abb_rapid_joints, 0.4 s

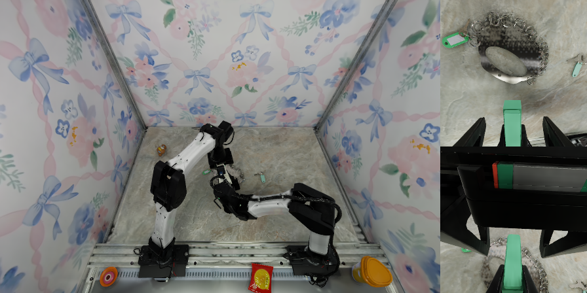R joints 66 110 58 25 56 9, 314 54 138, 96 11 -26, 17 -96 23, 16. L joints -33 117 111 -76 9 -42, 345 62 153, 3 -20 -98, 16 -97 20, 59. Camera -123 75 886, 63 0 -78, 0 -100 0
T_ROB_R: MoveAbsJ [66.1,109.7,57.7,25.5,56.3,8.7], vmax, fine, tool0;
T_ROB_R: g_MoveTo 16.3;
T_ROB_L: MoveAbsJ [-33.2,116.6,111.1,-76.1,8.6,-42.2], vmax, fine, tool0;
T_ROB_L: g_MoveTo 59.3;

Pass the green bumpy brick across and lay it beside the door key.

T_ROB_R: MoveAbsJ [65.3,103.1,49.0,26.2,56.0,12.1], vmax, fine, tool0;
T_ROB_R: g_MoveTo 0.0;
T_ROB_L: MoveAbsJ [-23.6,110.0,104.0,-70.8,6.9,-27.6], vmax, fine, tool0;
T_ROB_L: g_MoveTo 79.8;
